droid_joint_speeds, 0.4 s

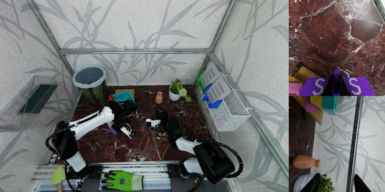R joints 25 75 16 59 0 -95, 337 -145 205, 90 43 -1, -3 8 100, 54. L joints -46 99 84 -75 0 86, 219 78 144, 0 0 -100, -74 67 0, 8. Camera -116 -58 893, 64 -1 -77, -1 -100 0

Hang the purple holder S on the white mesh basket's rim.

[0.05, 0.39, -0.03, 0.37, -0.60, 0.01, 0.41, 0.00, 0.00, 0.00, 0.00, 0.00, 0.00, 1.00]
